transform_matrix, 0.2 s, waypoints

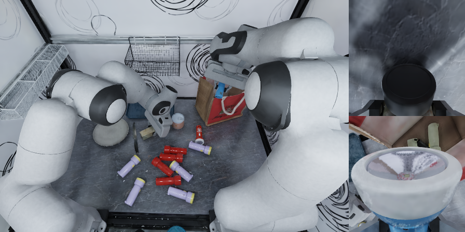R 537 -290 293, -15 23 -96, -28 -94 -18, 35. L 473 63 31, -27 41 -87, -84 -54 1, 47. Camera -112 -72 878, 63 1 -78, 1 -100 0
right matrix: 0.949 -0.280 -0.146 0.537 -0.242 -0.942 0.231 -0.290 -0.203 -0.184 -0.962 0.293; gripper: 0.035
left matrix: 0.467 -0.843 -0.269 0.473 -0.736 -0.539 0.410 0.063 -0.490 0.007 -0.872 0.031; gripper: 0.047

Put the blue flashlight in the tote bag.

right matrix: 0.949 -0.283 -0.142 0.537 -0.247 -0.941 0.230 -0.290 -0.199 -0.184 -0.963 0.292; gripper: 0.000
left matrix: 0.464 -0.844 -0.268 0.473 -0.737 -0.536 0.411 0.063 -0.490 0.007 -0.871 0.031; gripper: 0.034
